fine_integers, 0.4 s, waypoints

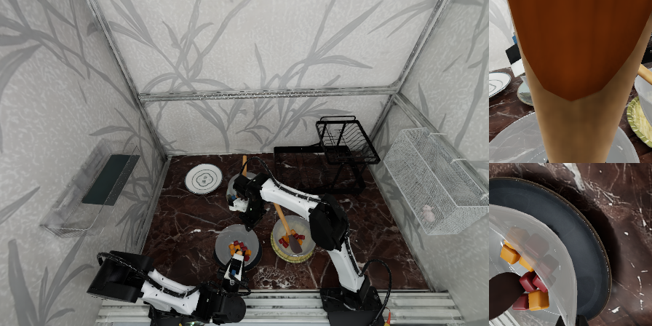R 242 42 91, -25 23 -94, 72 -60 -34, 6. L 123 76 145, 95 -31 -6, -31 -94 -12, 17. Camera -132 36 904, 67 1 -75, -3 -100 -4
24175,4242,9078,-25462,-11886,1873,639,12315,7575,14489,21458,-4673,20579,1654

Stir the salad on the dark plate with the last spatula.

24192,4263,9083,-25452,-11889,1868,168,12807,8227,12974,22493,-6152,19874,0
